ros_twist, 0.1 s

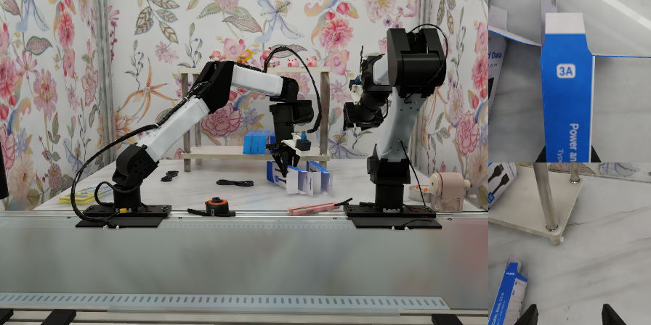R 312 -280 174, 80 16 -58, 20 -98 0, 50. L 268 -87 48, -19 -9 -98, -46 89 1, 22. Camera -1071 -17 333, 98 4 -19, 4 -100 -1

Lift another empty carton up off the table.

right_twist: {linear: {x: 0.000, y: 0.000, z: 0.000}, angular: {x: 0.00, y: 0.00, z: 0.00}}
right_gripper: {position: 0.050}
left_twist: {linear: {x: 0.020, y: 0.229, z: 0.190}, angular: {x: -0.07, y: 0.09, z: 0.67}}
left_gripper: {position: 0.020}
